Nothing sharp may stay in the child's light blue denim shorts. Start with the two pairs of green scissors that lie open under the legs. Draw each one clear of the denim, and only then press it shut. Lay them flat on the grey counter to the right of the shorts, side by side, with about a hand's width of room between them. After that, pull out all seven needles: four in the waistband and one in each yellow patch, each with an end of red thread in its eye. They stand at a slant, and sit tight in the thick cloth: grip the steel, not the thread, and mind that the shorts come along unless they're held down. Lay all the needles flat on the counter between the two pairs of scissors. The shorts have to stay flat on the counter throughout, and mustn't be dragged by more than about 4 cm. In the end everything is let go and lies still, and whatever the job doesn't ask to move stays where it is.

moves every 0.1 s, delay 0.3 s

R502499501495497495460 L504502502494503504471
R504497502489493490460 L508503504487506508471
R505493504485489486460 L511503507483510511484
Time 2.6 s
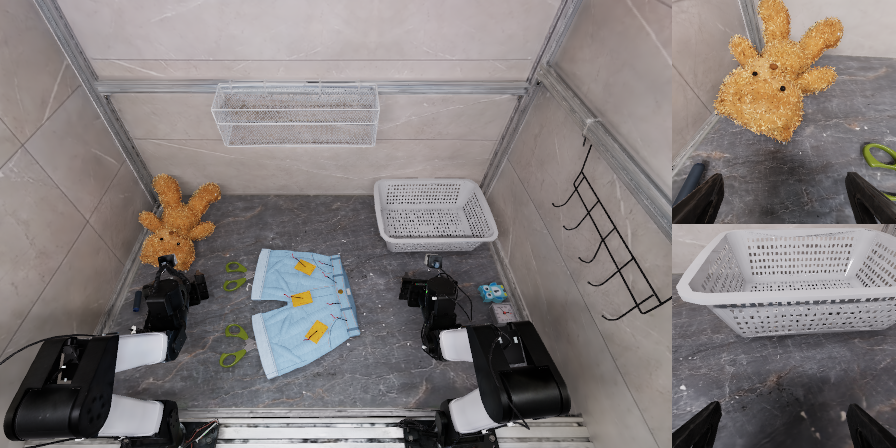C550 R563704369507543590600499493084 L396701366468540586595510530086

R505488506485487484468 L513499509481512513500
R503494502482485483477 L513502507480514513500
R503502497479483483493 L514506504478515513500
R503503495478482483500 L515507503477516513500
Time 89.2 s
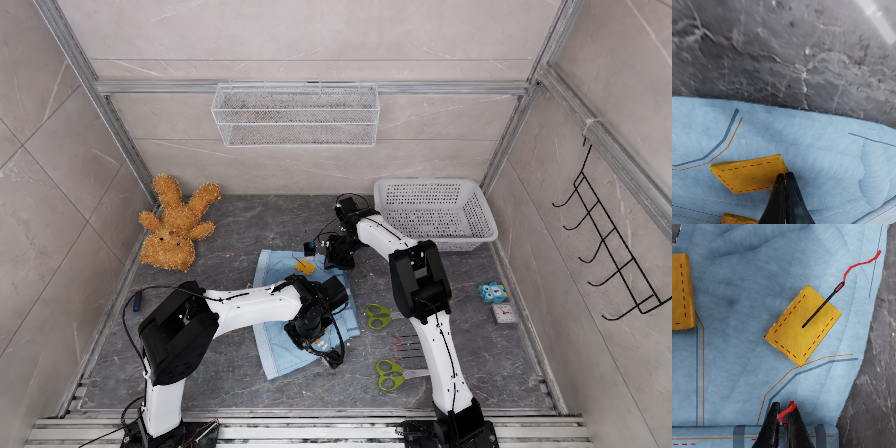C550 R495718386452588502483488598000 L486720334496599510422504437000

L498518501
R498498498 L499518502
R496495497 L499518502
R493492496 L499518502
R490489496 L499518502
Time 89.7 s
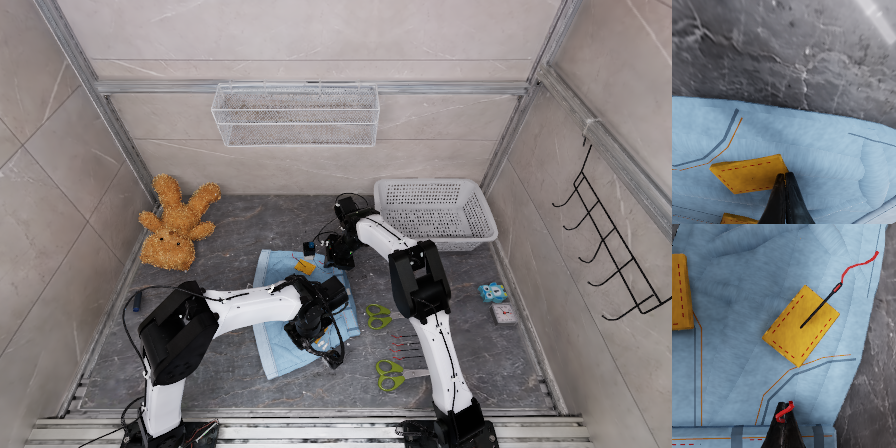C550 R495718386453588502483488598000 L486720334497599510422504437000

R487485495 L499518502
R486483494 L499518502
R488481495 L498518502
R490479495 L499518502
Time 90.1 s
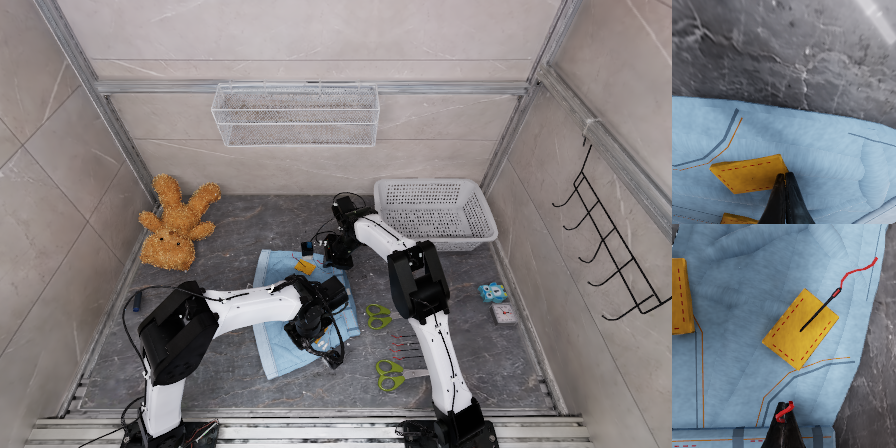C550 R493717386454589503483489598000 L486720334497599510422504437000

R496482498 L499518502
R501489499 L499518502
R503494498 L498518502
R503495499 L499518502
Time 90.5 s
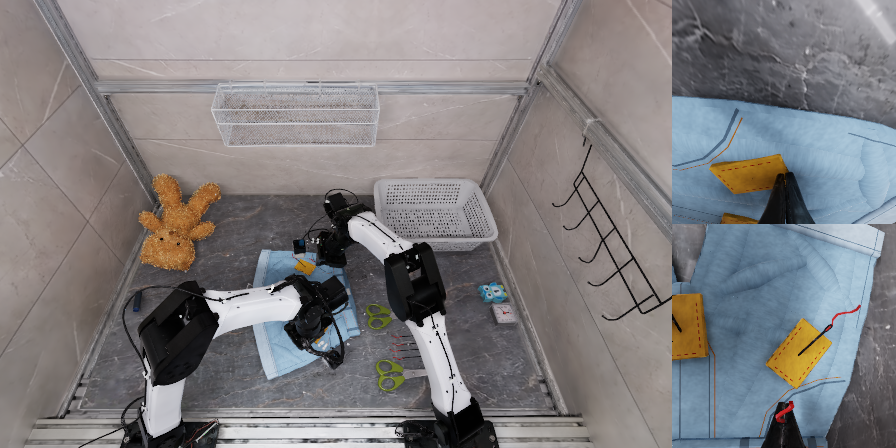C550 R489712385453588502482488598001 L486720334497599510422504437000

R503495500 L499518502
R503495500 L498518502
R502495501 L499518502
R502495501 L499518502
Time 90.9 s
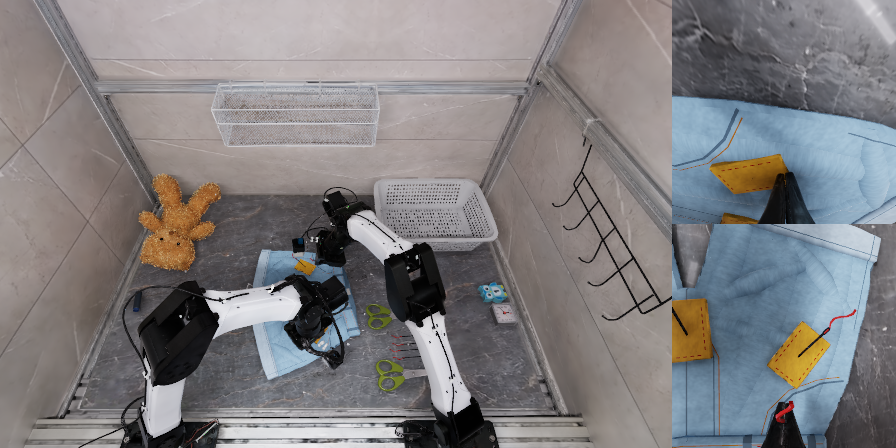C550 R489712384454589501483489598000 L486720334497599510422504437000

R501495500 L499518502
R501495500 L499518502
R500495500 L499518502
R500495499 L499518502
R500495499 L498518502
R500496500 L499518502
R500497500 L499518502
L499518502
L499518502
L499518502
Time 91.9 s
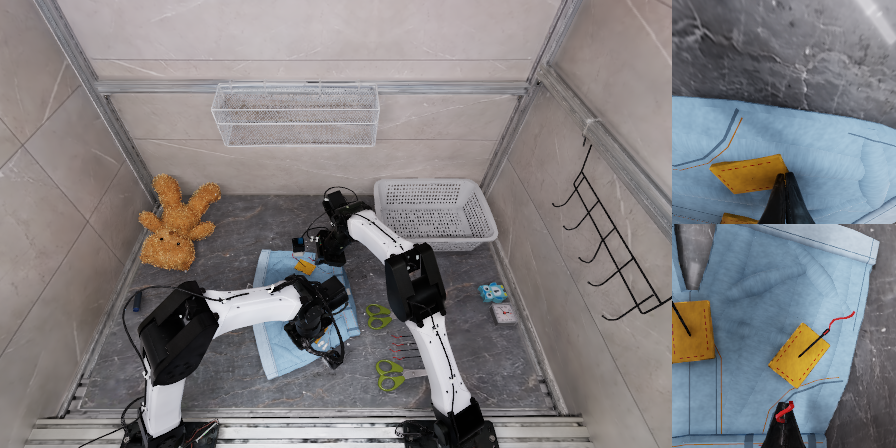C550 R489710384453588502483489598000 L486720334497599510422504437000

L499518502
R514501493500500496500 L499518502
R528502486499501492500 L499518502
R538501484500502489500 L499518502
R543500486502502486500 L499518502
R545502486502501485500 L499518502
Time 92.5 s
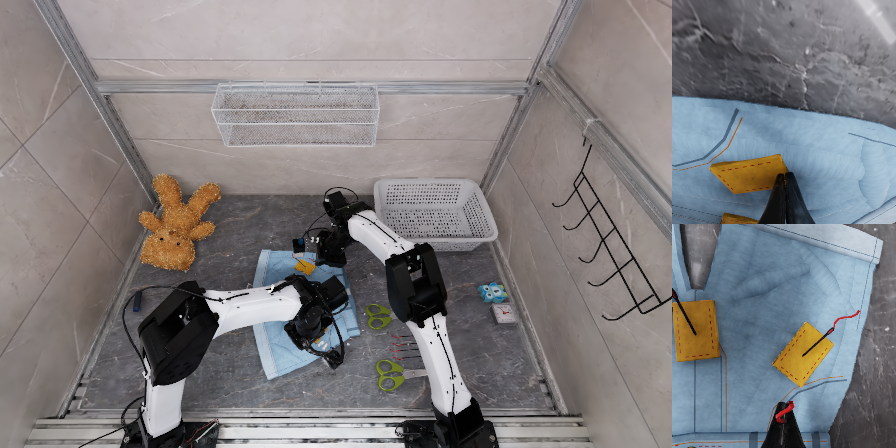C550 R493711380456590499483493598000 L486720334497599510422504437000

R545505485502501484500 L499518502
R546508482501500483500 L499518502
R547508480501500482500 L498518502
R546507480501500482500 L498518502
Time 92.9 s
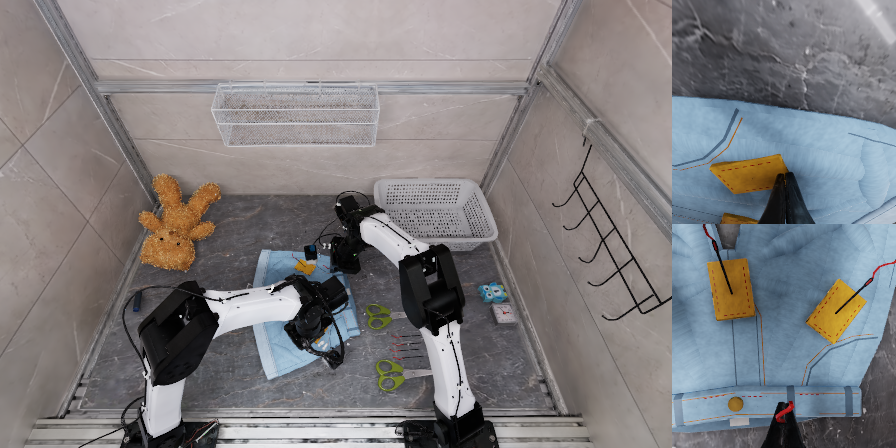C550 R503709375464593501486494599000 L486720334497599510422504437000

R545506479501500482500 L499518502
R545506478501501482500 L499518502
R545506476501501482500 L499518502
R545506475501501482500 L499518502
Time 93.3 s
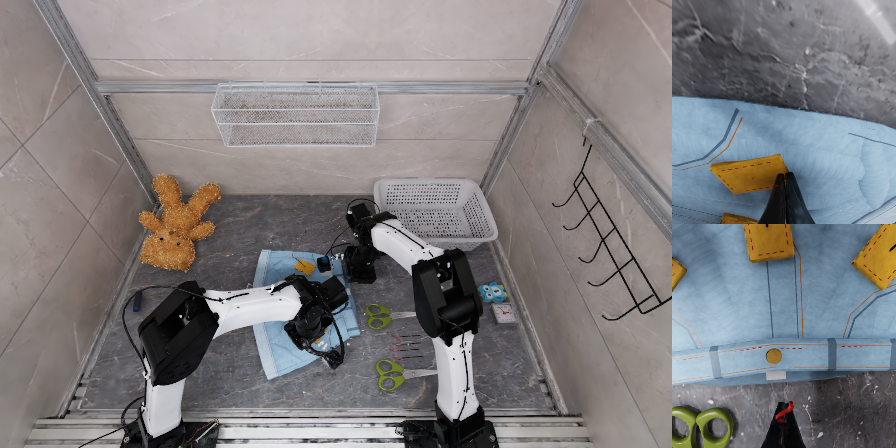C550 R515710367478597501487496599000 L486720334497599510422504437000

R545505475501500482500 L499518502
R543505476501500482500 L498518502
R543505475501501482500 L499518502
R542505474501501481500 L499518502
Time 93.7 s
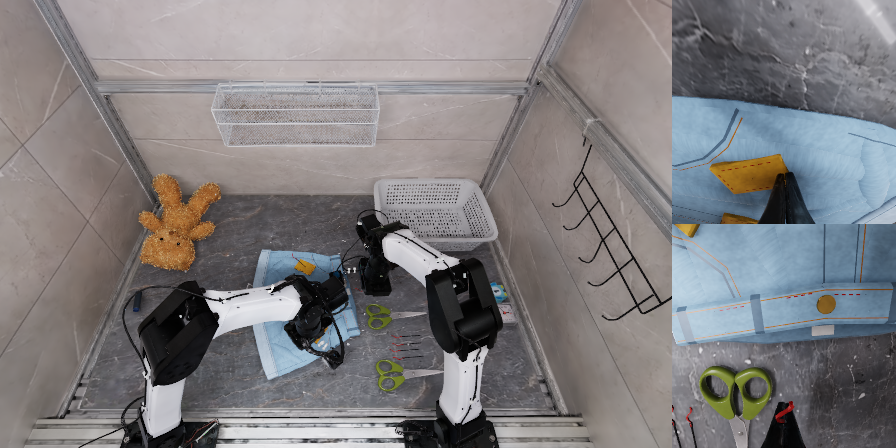C550 R529711356493600501489499599000 L486720334497599510422504437000

R541505473501501481500 L498518502
R540506473501502481500 L498518502
R539507471501502481500 L499518502
R538508471501502482500 L499518502
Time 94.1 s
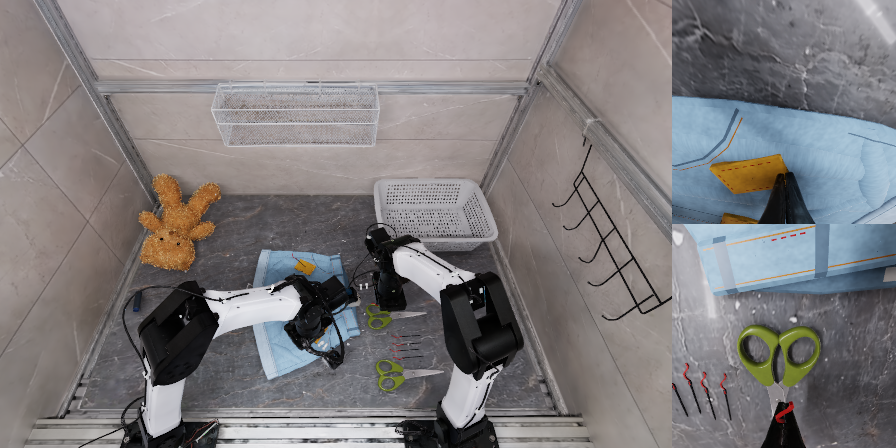C550 R538711347506600501489500599000 L486720334497599510422504437000

R532516477501502484500 L499518502
R526525485502501486500 L499518502
R517525495502500490500 L498518502
R510520502502500493500 L499518502
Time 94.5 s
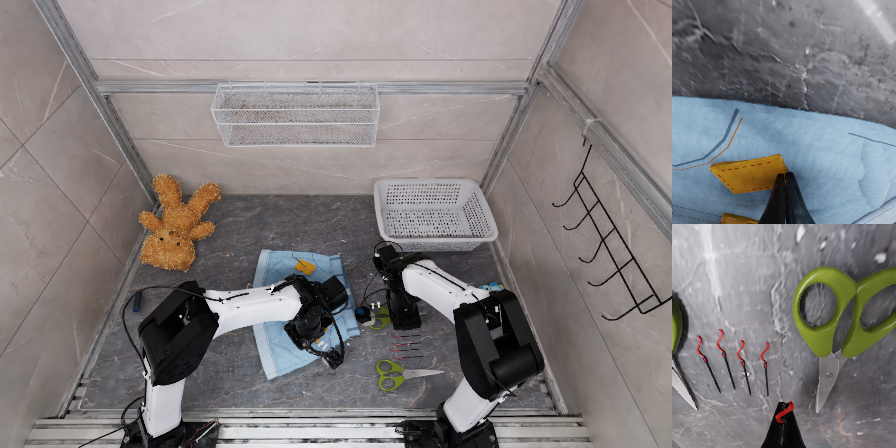C550 R548713336519598500492501600000 L486720334497599510422504437000

R504513507503499495500 L499518502
R504511506501499495500 L499518502
R505511502499499495514 L498518502
R505509500498499494510 L499518502
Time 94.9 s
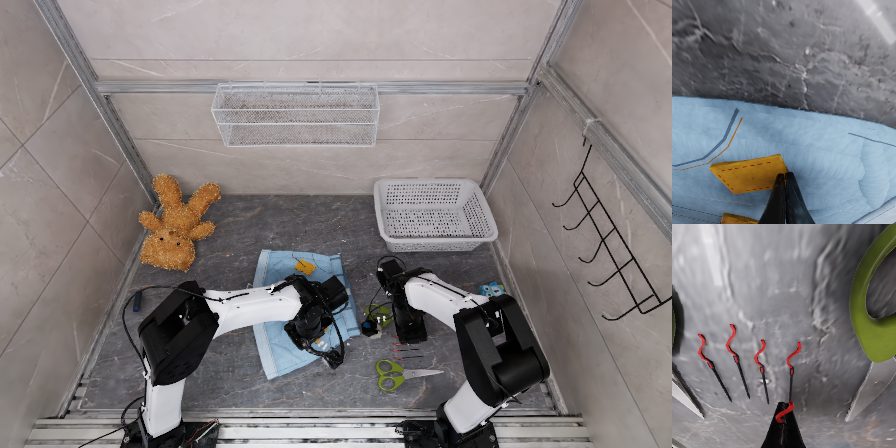C550 R551719334523597502494499600000 L486720334497599510422504437000

R505509499498499494506 L499518502
R506508499498499494500 L499518502
R506508498497498494500 L499518502
R505507498498499495500 L499518502
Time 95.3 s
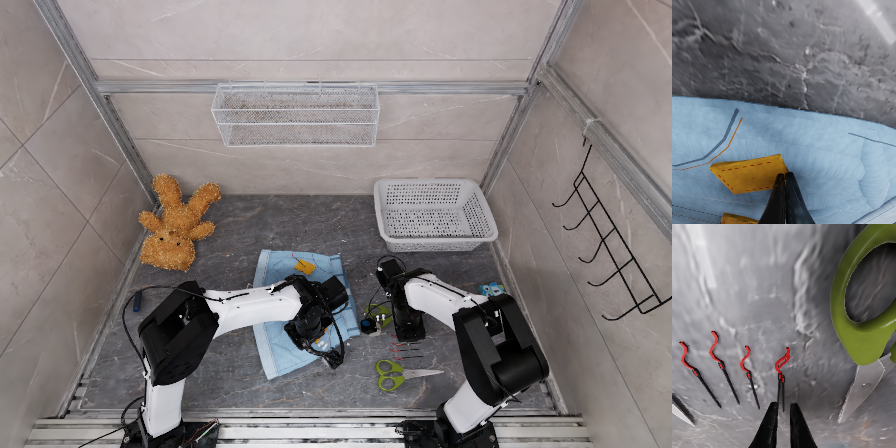C550 R551719335523597503494498600010 L486720334497599510422504437000

R503503499499499497500 L498518502
L499518502
R494484507501501502500 L499518502
R487468514502503505500 L498518502
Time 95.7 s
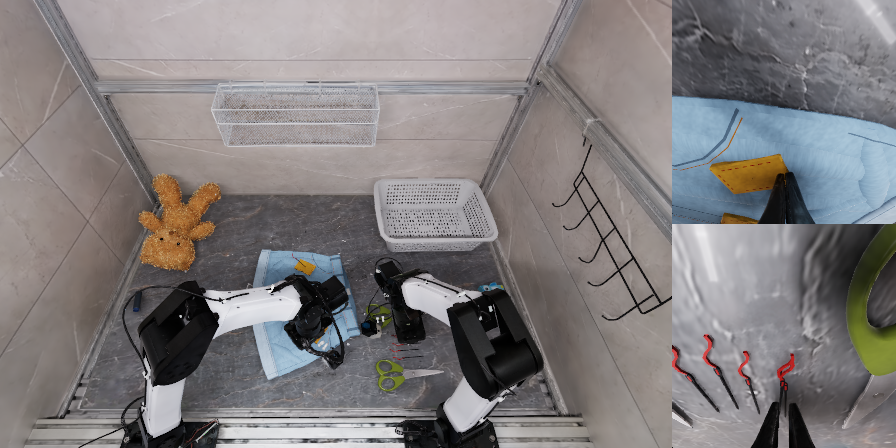C550 R552721335527596502493500600009 L486720334497599510422504437000

R477468525504505509513 L499518502
R469476531506507513513 L499518502
R468489526504508514508 L499518502
R466497525502509515500 L499518502
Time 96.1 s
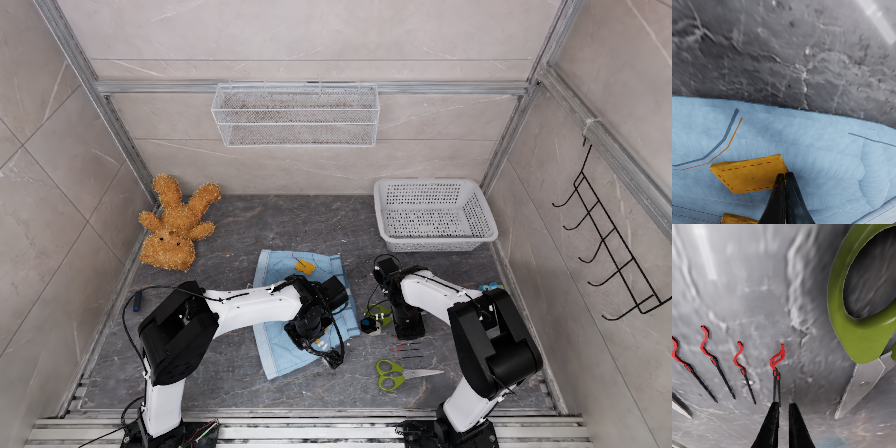C550 R550716340526597505495496600014 L486720334497599510422504437000

R462498529503510517500 L499518502
R460495534506510518500 L499518502
R457494535507510519500 L499518502
R455494535507510519500 L499518502
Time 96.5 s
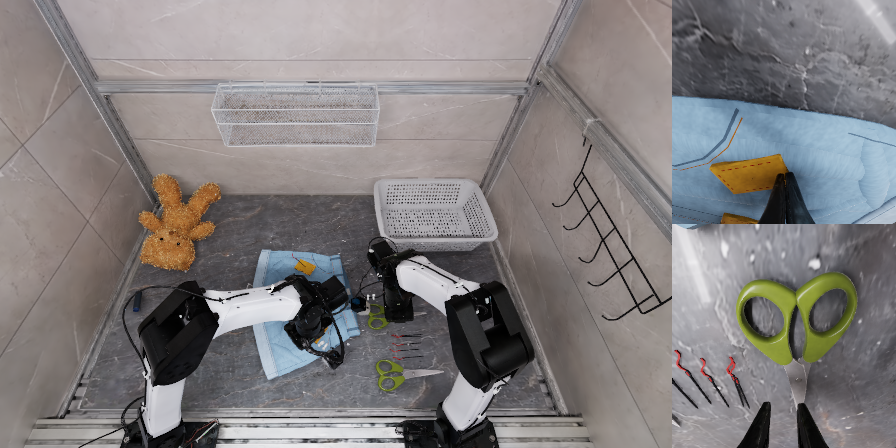C550 R541714349514599507504492600021 L486720334497599510422504437000

R455494534506510519500 L499518502
R453494534506510520500 L499518502
R452493534506510521500 L499518502
R452492534506510520500 L499518502
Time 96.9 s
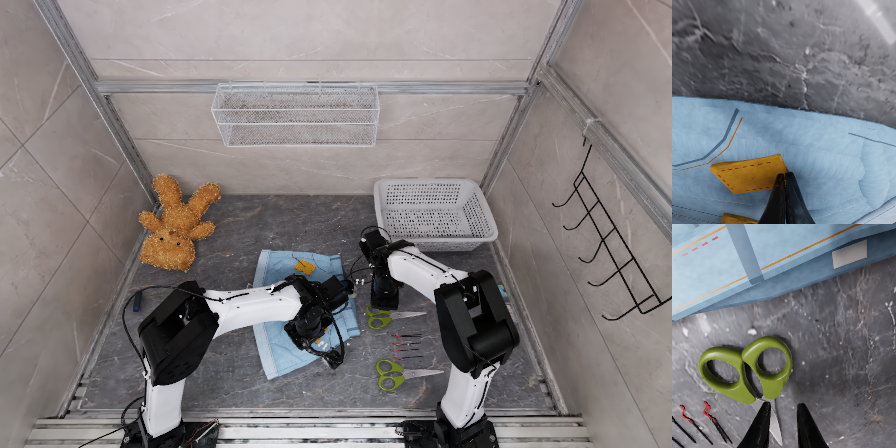C550 R530715357501599511515489598021 L486720334497599510422504437000

R451491534505510521500 L498518502
R450491535505510521500 L499518502
R451490534505509521500 L499518502
R450490533505509522500 L499518502
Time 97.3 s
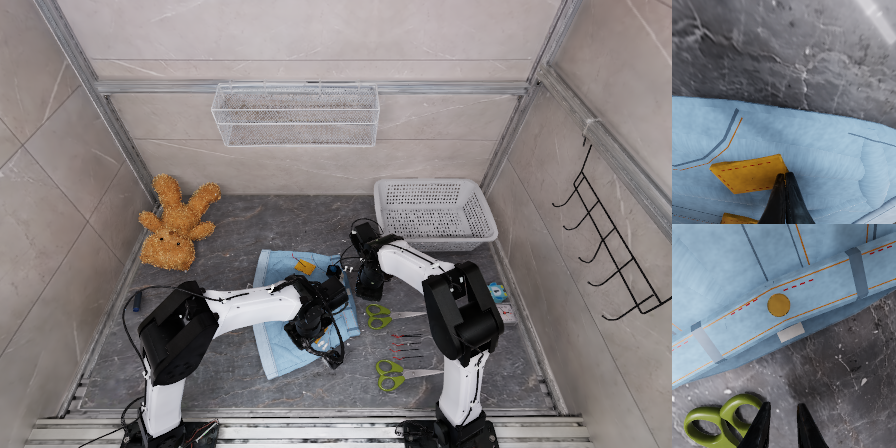C550 R519715366488598515526488596021 L486720334497599510422504437000

R448489532505509522500 L499518502
R448488531505509522500 L498518502
R447487531504509522500 L498518502
R450486529504508521500 L498518502
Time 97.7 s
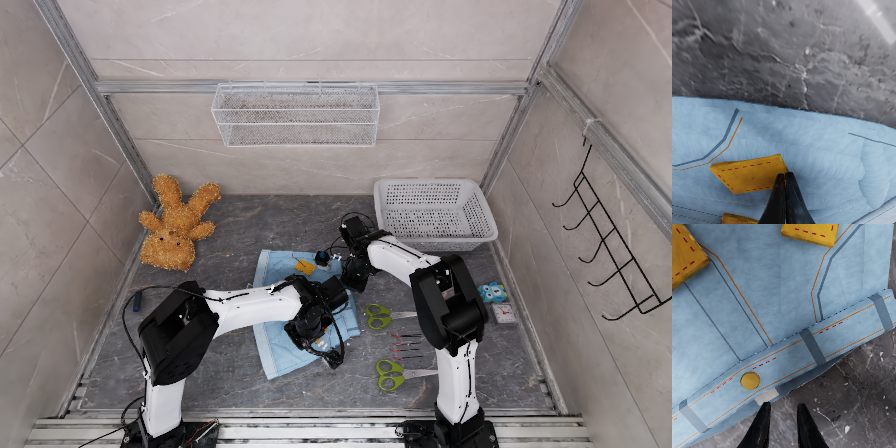C550 R509716372477596519535490593021 L486720334497599510422504437000

R455486527504507520500 L499518502
R461486523504506518500 L499518501
R468486519504504515500 L499518502
R471485518504503513500 L498518502
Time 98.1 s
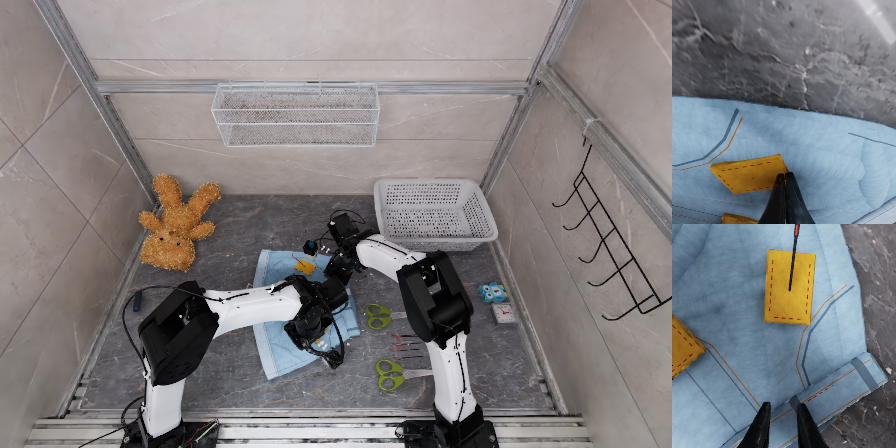C550 R497716378466591523544494590021 L486720334497599510422504437000

R474485518504502512500 L499518502
R475485517504502512500 L499518502
R477486516504501511500 L499518502
R478486515503501511500 L499518502
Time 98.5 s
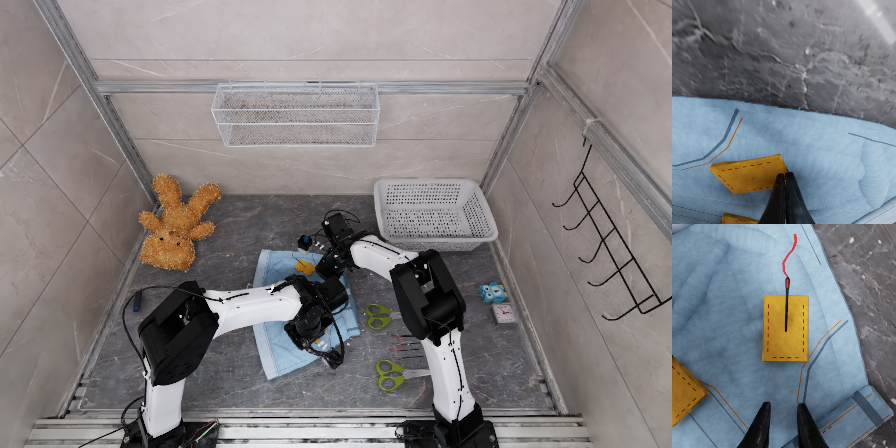C550 R491716381460588525548497588021 L486720334497599510422504437000

R478486515503501511500 L499518502
R478486515504501511500 L499518502
R480486513504500509500 L498518502
R482486512504499508500 L498518502
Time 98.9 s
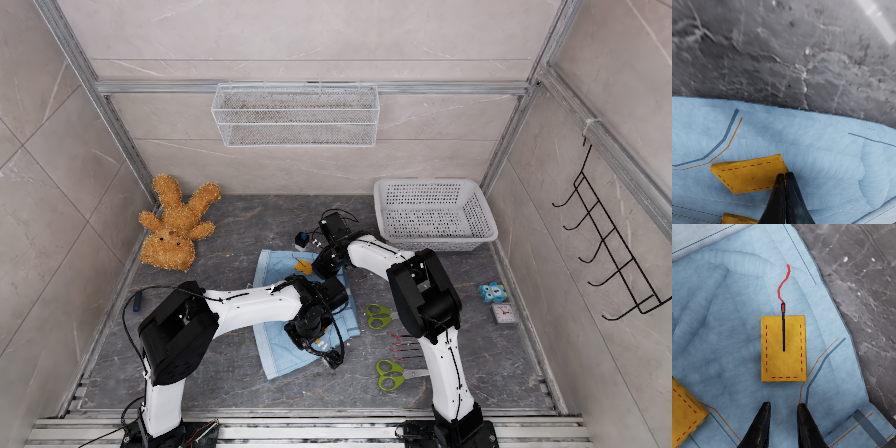C550 R488716383457586526551500586021 L486720334497599510422504437000

R484486511504499508500 L499518502
R487486510504499507500 L499518502
R488487510504499507500 L499518502
R488487509504499506500 L499518502
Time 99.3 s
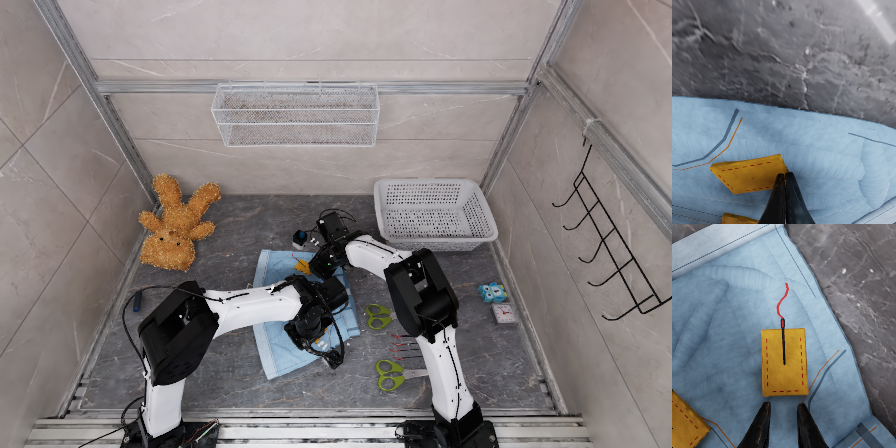C550 R486716383455586526551500586021 L486720334497599510422504437000

R488487509504499506500 L499518502
R490488509503499506500 L498518502
R492491507502499504500 L499518502
R496496503 L499518501
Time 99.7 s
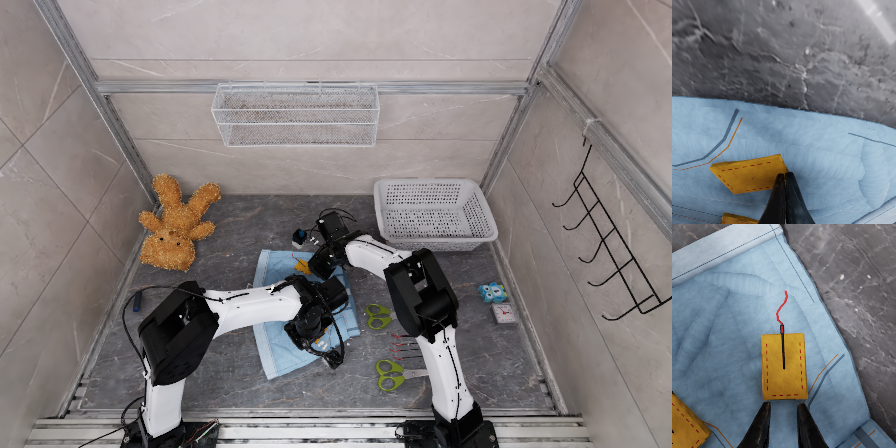C550 R485715384454584527551500586021 L486720334497599510422504437000

L499518502
R501503499 L498518502
R502502499 L498518502
R502502499 L499518502
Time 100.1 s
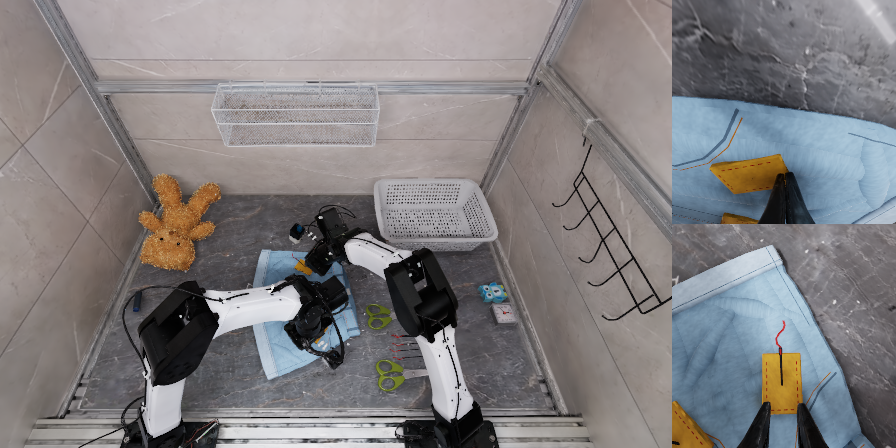C550 R483712386450582529551500586021 L486720334497599510422504437000

R502501499 L499518502
L499518502
L498518502
L499518502
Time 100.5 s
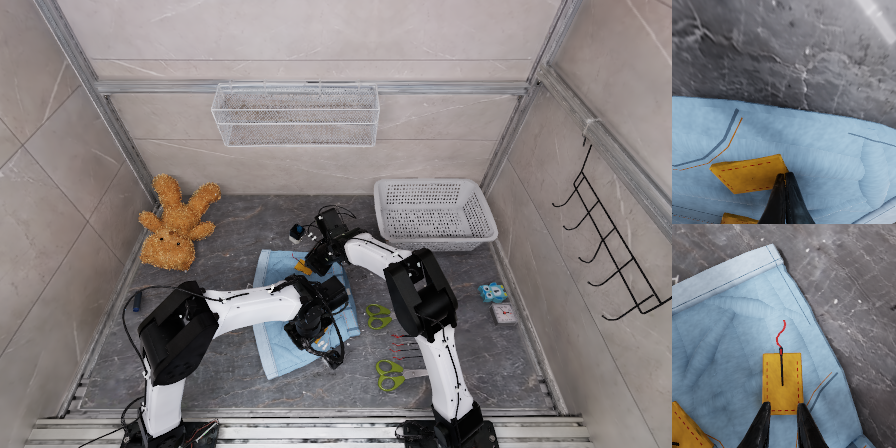C550 R482713386450582528550501586021 L486720334497599510422504437000

L499518502
L499518502
R494506502500499500500 L499518502
R486511505 L499518502
R480516509501497500500 L499518502
R475516510501497500500 L499518502
R479511509502497501500 L499518502
R483505508502498501500 L499518502
R490501505 L498518501
R493501503 L499518502
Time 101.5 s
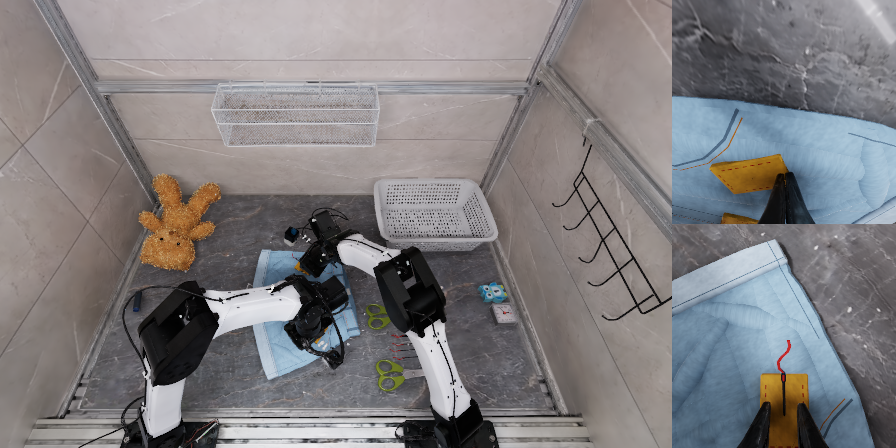C550 R476719389449582527548501588021 L486720334497599510422504437000

R496501501501499500479 L499518502
R496501501501499500479 L499518502
R497501500501499500492 L498518502
R497501500 L498518502
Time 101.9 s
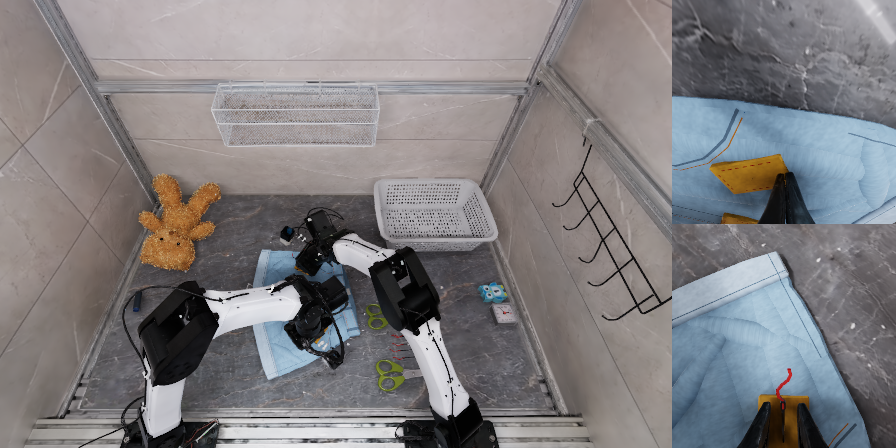C550 R475719390449581527548501588008 L486720334497599510422504437000

R497501500 L499518502
R497501500 L499518502
R495499502 L499518502
R493497503 L498518502
R490494504 L499518502
R487492506 L498518502
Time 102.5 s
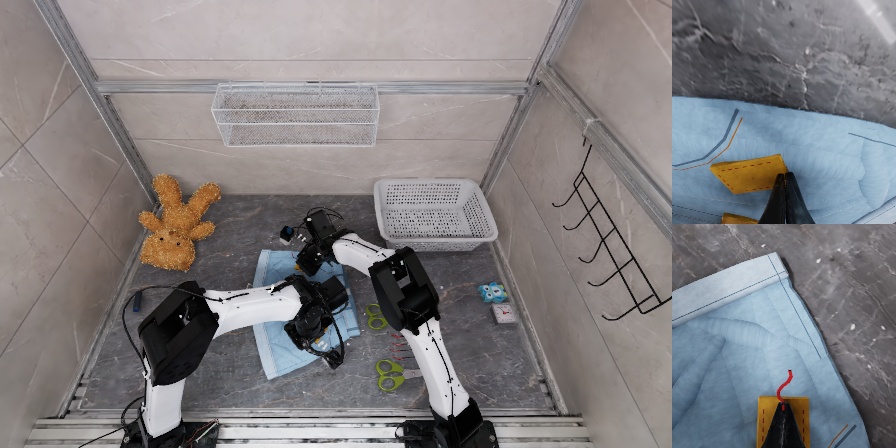C550 R475719390449582527548501588000 L486720334497599510422504437000

R484488508 L499518502
R481484509503499503500 L498518502
R479478510504499504500 L498518502
R478471511505499505500 L499518502
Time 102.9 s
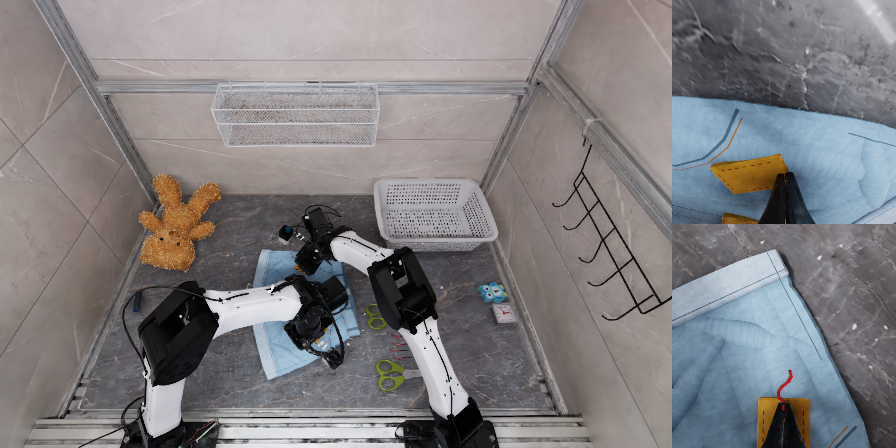C550 R475719390452585524548502588000 L486720334497599510422504437000

R479473510506499506500 L499518501
R487479506504500505500 L499518502
R500492502 L498518502
R506496502 L499518502
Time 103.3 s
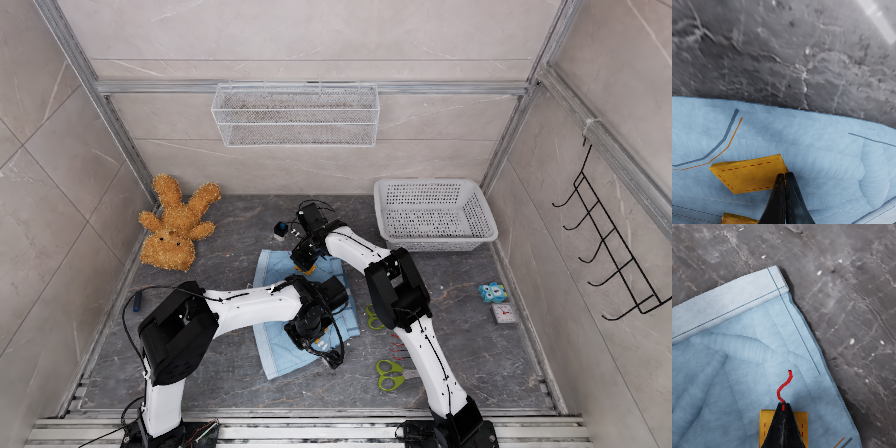C550 R468713392450582527546499589000 L486720334497599510422504437000

R507496503 L499518501
R507496503 L499518502
R505497502 L498518502
R504497501 L499518501
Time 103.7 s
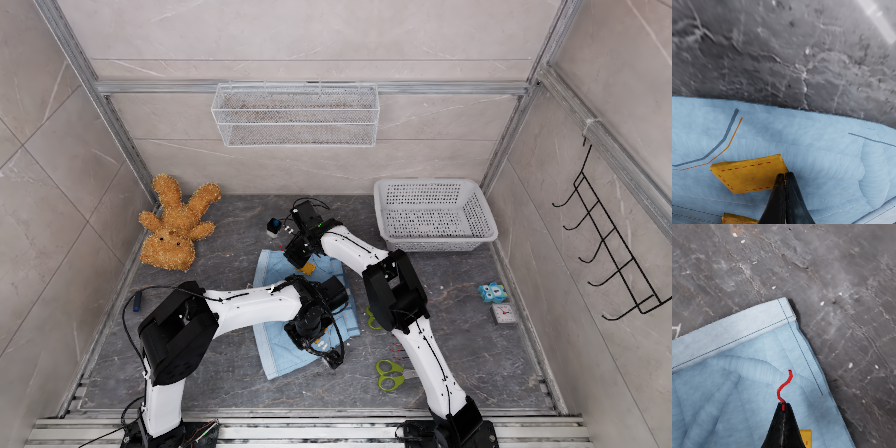C550 R467713392449582527546500589000 L486720334497599510422504437000

R505497501 L499518501
R504497501 L498518502
R503497500 L498518502
R501496500 L499518501
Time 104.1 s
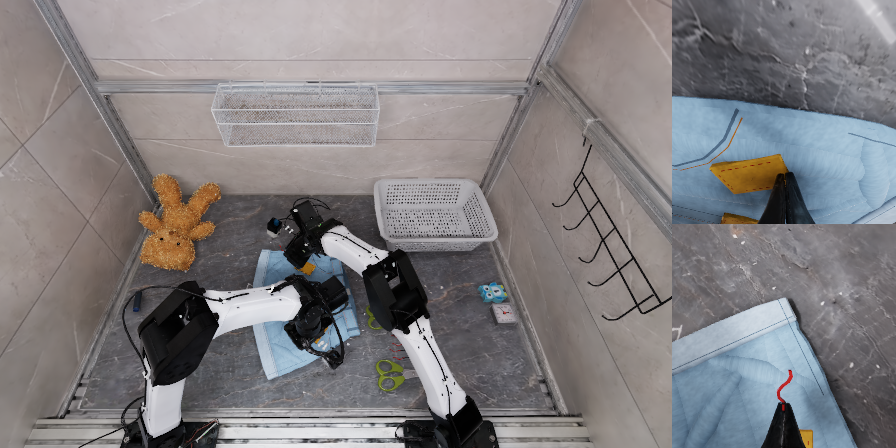C550 R467713392449582527547501588000 L486720334497599510422504437000

R500496499 L499518502
R500496499 L498518502
R500496499 L498518501
R500495500 L499518502
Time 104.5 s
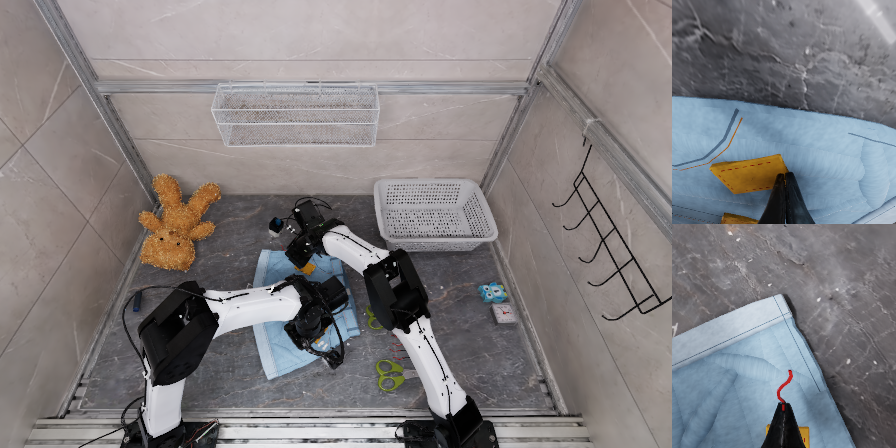C550 R468713392449582526547501588000 L486720334497599510422504437000

R499494500 L499518502
R499494500 L499518502
R499494500 L498518502
R499495500 L499518501
R500497500 L499518502
L498518502
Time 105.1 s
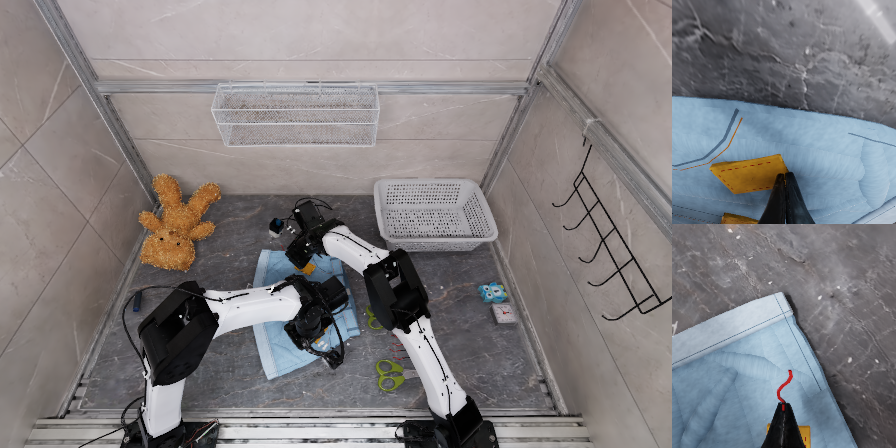C550 R468713392449582527547501588000 L486720334497599510422504437000

L498518502
L499518502
R513502491500497496500 L498518502
R525502483500496493500 L499518502
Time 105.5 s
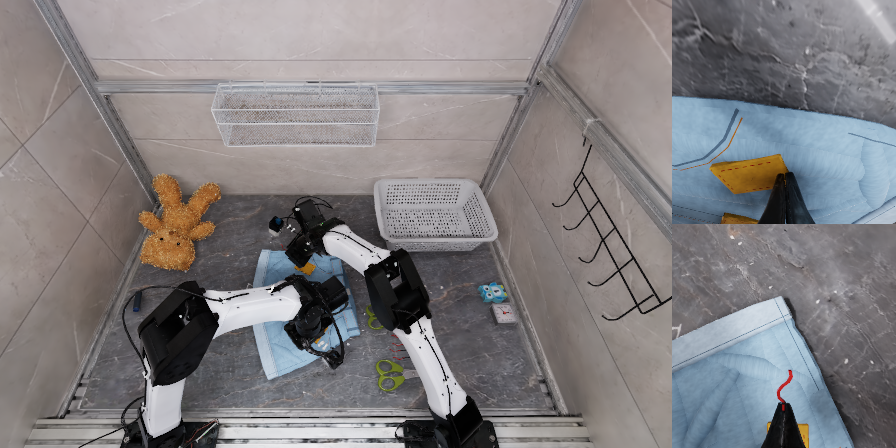C550 R468712392449582527547501588000 L486720334497599510422504437000

R534501478500494491500 L498518502
R539498480502493490500 L499518502
R540499481503493490500 L499518502
R542503480502492488500 L499518502
R542506478501492488500 L499518502
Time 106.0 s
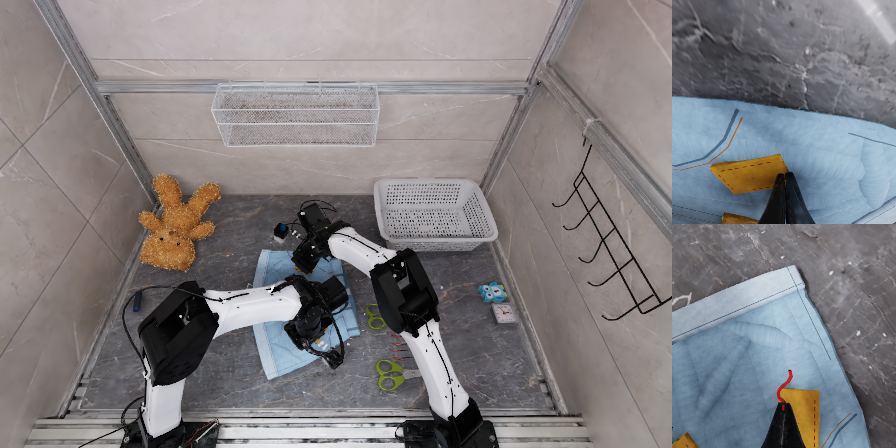C550 R476712385452585523543500590000 L486720334497599510422504437000

R542506478501491487500 L498518501
R543507477500492487500 L499518502
R544506477500491487500 L499518502
R544506476500491487500 L499518502
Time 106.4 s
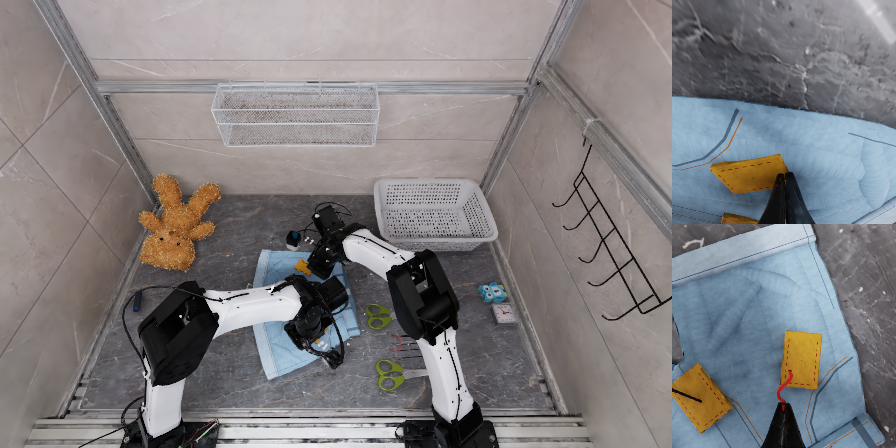C550 R488711378458589520537496593000 L486720334497599510422504437000

R544507475499491487500 L498518501
R544508474498491486500 L499518501
R545508474498490486500 L499518501
R545508473498490486500 L499518502
